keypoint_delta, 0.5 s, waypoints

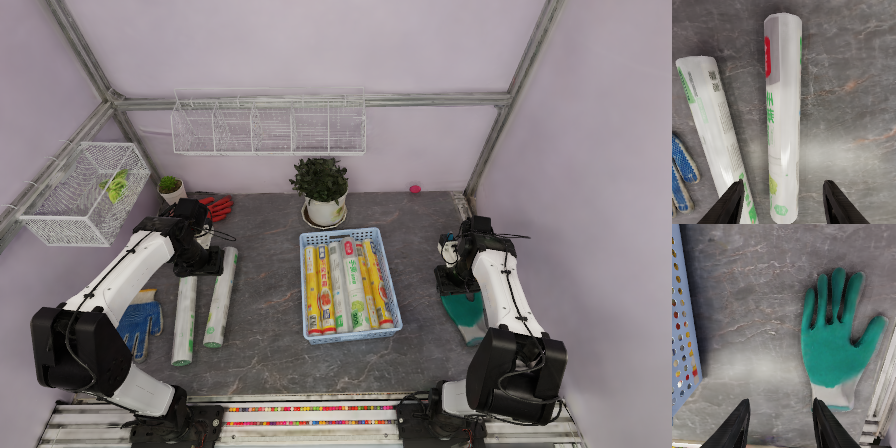R 289 738 394, -3 98 20, 99 1 11, 46. L -336 725 437, -1 97 22, 100 0 5, 59. Camera 879, 0 77 63, 100 0 0

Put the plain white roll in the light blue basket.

R500500500504500500495500499 L500633499504499502495499501
